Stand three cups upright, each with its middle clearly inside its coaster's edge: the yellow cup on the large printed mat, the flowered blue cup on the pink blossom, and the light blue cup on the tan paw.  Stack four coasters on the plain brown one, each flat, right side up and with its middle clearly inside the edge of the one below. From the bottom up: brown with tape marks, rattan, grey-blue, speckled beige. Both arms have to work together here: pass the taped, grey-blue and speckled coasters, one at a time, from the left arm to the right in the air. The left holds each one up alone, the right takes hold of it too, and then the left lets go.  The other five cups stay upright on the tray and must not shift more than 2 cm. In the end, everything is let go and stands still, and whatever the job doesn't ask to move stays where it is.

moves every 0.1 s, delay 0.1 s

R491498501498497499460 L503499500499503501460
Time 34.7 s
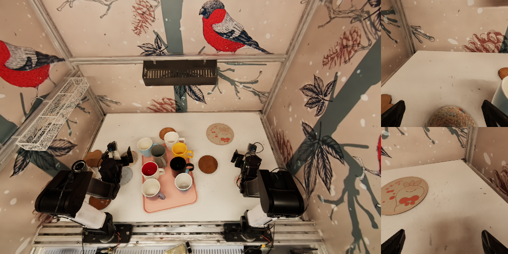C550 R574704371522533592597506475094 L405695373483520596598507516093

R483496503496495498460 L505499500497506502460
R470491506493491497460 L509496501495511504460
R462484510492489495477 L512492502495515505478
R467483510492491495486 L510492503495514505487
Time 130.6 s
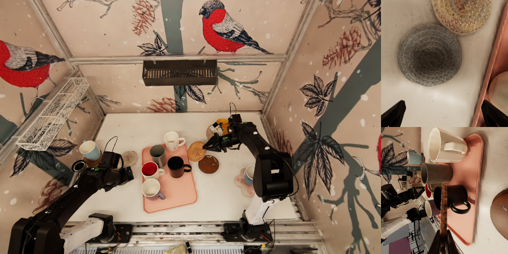C550 R515681361416554502553584510007 L415710335499595530591488540092

R525522493492501502500 L498499506498485503500
R523523490491500502500 L497499505498484503500
R521521488492500502500 L496500504497484503500
R521523489491500502500 L497501503496484503500
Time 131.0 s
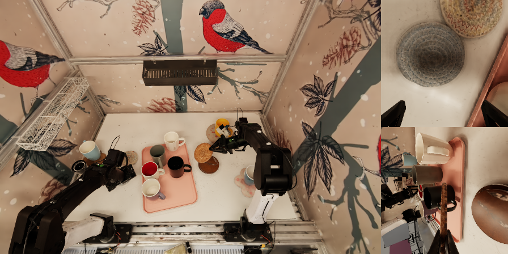C550 R523688363416554503554584508007 L416711336496596526585490552092

R521521489490501502500 L497501501496485503500
R513515488491500502500 L496499499497489503500
R510512487491500502500 L495500499496487503500
R509510487492500501500 L496501499495486503500
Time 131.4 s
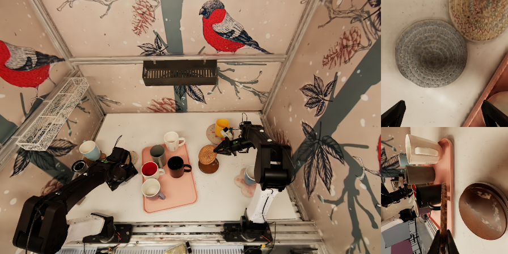C550 R529693364416554503554584506007 L417712338493597522578491562092

R510511488491501501500 L497503499494486504500
R510511488491501501500 L497502498495487504500
R508510488491501501500 L495501497496489504500
R505507487491500501500 L495501497495487504500
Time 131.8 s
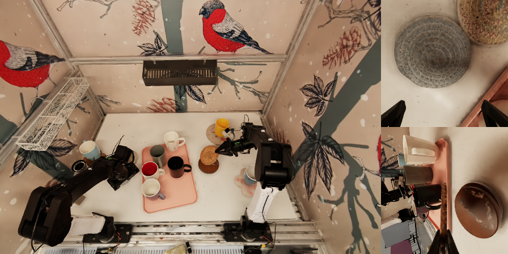C550 R531695365416554503554584506007 L418714338491598517571494570092

R503505487491500501500 L496503497493485504500
R502505486491500501500 L497503497493485504500
R502504487491501501500 L496503496494486504500
R502504487491501501500 L496502495494487504500
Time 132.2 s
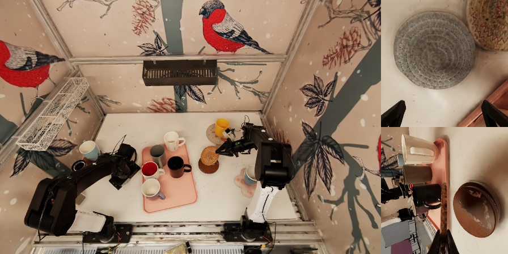C550 R532695364416554503554584506007 L419715339490599512563497578092

R502504488492501501500 L495500494495491504500
R501504490493500501500 L495499494496494504500
R500503493495500500500 L494498493497496504500
R500501496 L494498494497497504500
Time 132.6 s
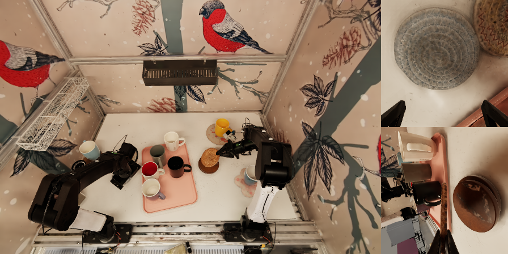C550 R533696362415553500553585500007 L419716340489599510557498582092

L494498494497498504500
L494498494497499504500
L495498495497499504500
L496499496498499503500
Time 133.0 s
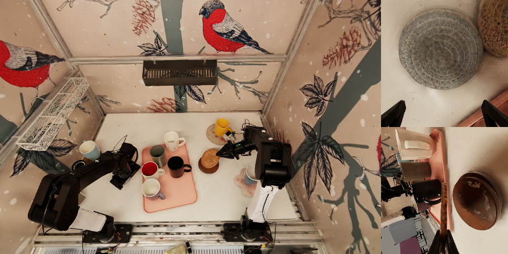C550 R533697361415553499553585498007 L419716339488599508555500583092

L497500498
L498501498
hold
hold
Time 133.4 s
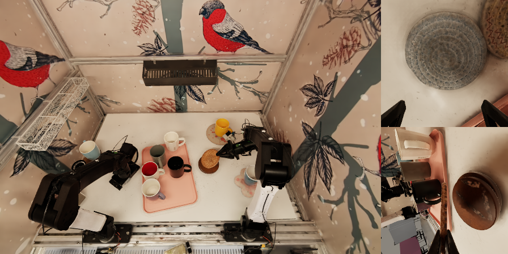C550 R533697361416554499554584498007 L418715338485599507555502584092

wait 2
R499505501 L499506502
R499511501 L498512505
R499514502 L496516506500499500500
R500515503 L496518507
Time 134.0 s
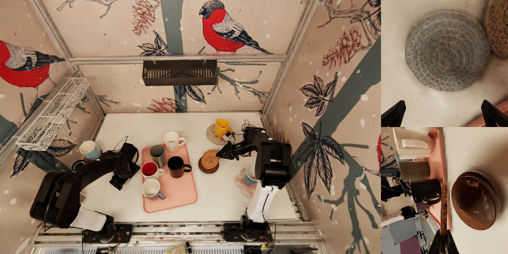C550 R533698360416554499554584498007 L418717339485599505555504584092

R500515504 L495517505
R500516504 L495517503
R500513503 L496512501
R500509503 L496508500
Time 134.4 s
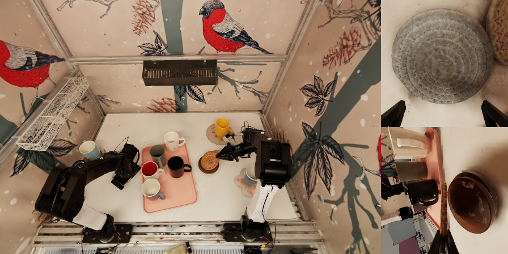C550 R532701360416554499554584499007 L417721340485599505554503584092

R499506503 L497505500
R499505503 L497504499
R502506503500500501518 L497504498
R504506502500500501518 L497504497
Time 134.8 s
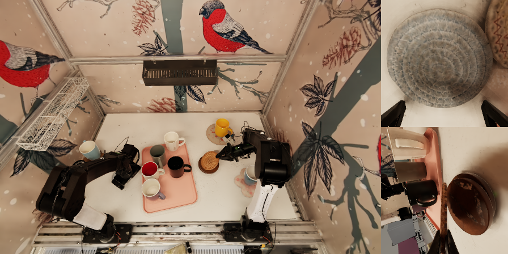C550 R533702361416554500554584499009 L417722341485599507553502584092

R506506502500500501529 L497503498
R507504502500500500518 L498502498
R507503501500499500528 L498502497
R507502501500499500519 L499502497
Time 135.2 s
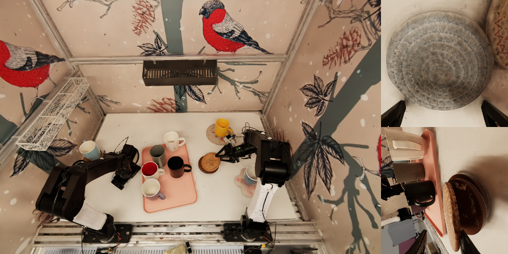C550 R534703361416553500553584498045 L417722341485599507554502584092

R508502501500499500525 L499502497
R508501503501499500516 L499502496
R506500503501499500509 L499502496
R503499503 L499502496
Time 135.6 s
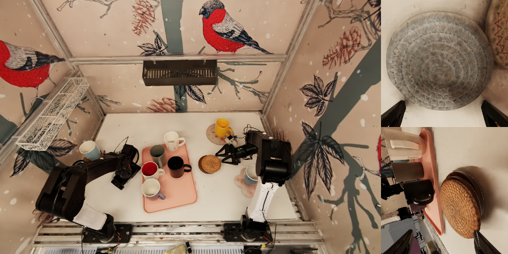C550 R536704361415553500553585498074 L417722341485599507554502584092

R507497503 L499502496
R513494503 L499502496
R515487503 L499502496
R514481502 L499502497
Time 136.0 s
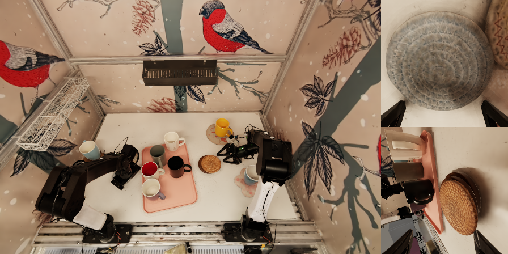C550 R538703361415553501553585498074 L417722341485599507554502584092

R508476499 L499502497
R504476498 L499502497
R502477497 L499502497
R502478498 L499502497
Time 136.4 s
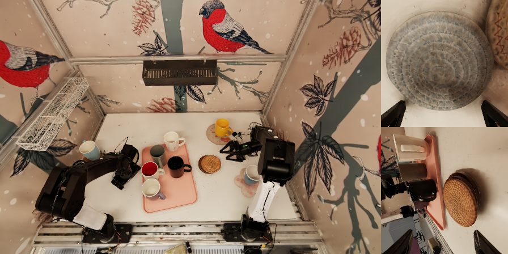C550 R541698362415553500553585498074 L417722341485599507555502584092

R502478499 L499502497
R502481499 L499502497
R502482499 L499502497
R502481499 L499502497
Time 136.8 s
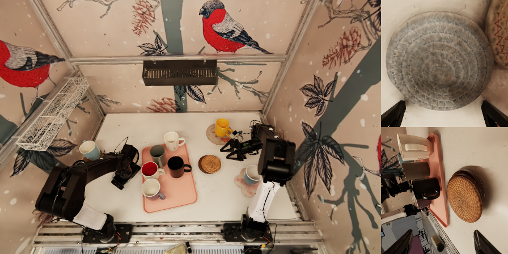C550 R541695361415552499552585496074 L417722341485599507555502584092

R502479500503499499500 L499502497
R502477501504499499500 L499502497
R502480500504499499500 L499502497
R502484500504499499500 L499502497
